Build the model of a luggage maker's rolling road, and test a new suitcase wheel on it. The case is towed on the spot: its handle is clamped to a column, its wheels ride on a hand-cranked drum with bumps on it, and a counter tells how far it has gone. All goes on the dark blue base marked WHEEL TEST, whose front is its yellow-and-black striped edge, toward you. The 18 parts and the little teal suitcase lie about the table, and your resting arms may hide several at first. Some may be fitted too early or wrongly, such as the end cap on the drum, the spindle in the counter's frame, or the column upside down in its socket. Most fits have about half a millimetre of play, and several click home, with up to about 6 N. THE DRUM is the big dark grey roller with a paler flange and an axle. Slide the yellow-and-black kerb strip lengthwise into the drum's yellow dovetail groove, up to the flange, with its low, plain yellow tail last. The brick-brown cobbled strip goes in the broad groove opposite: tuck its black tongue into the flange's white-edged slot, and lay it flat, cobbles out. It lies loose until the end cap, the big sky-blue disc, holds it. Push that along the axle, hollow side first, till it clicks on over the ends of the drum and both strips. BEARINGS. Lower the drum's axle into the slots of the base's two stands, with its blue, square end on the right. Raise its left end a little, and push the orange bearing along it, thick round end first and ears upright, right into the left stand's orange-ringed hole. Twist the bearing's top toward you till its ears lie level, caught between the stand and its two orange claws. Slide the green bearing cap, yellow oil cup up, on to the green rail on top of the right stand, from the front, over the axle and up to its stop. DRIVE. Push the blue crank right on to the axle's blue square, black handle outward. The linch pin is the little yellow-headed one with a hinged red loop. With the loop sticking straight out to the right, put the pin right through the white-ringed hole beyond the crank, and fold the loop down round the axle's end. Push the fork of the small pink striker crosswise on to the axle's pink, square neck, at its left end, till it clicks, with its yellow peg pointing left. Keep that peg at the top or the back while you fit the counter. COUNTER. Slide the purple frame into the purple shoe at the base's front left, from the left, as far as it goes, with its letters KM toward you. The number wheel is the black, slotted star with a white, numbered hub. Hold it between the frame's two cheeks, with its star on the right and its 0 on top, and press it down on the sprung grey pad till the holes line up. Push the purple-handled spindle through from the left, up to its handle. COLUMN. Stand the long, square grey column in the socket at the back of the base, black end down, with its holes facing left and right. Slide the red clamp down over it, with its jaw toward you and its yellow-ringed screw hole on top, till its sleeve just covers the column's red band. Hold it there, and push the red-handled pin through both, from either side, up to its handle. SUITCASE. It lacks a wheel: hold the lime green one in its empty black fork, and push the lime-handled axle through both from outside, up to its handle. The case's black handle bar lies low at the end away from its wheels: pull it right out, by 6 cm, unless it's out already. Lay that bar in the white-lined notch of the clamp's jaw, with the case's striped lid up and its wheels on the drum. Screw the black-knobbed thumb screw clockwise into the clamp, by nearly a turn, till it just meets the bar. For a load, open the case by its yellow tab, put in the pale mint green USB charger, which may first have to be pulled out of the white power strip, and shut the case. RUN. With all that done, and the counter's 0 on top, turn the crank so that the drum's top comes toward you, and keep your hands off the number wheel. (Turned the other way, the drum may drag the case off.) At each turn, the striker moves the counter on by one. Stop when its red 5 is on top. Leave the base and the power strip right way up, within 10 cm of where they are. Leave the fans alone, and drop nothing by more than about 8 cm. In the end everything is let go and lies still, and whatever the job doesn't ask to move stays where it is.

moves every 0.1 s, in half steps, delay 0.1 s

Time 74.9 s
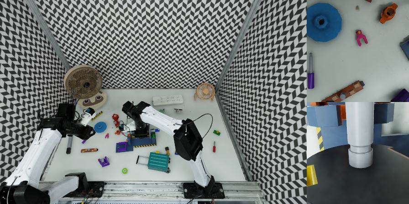C551 R482694345495599510490489599072 L416677337517591538591500458044

R502514498
R502514498
R503514495
R503514495
R503514495
R504514497
R502510498
R500504500
hold
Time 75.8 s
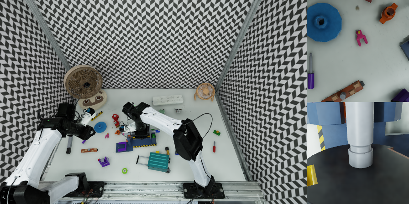C551 R483696345495599509490490599072 L416677337517591538591500458044

hold
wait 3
R500504500
R500508500
R500512500
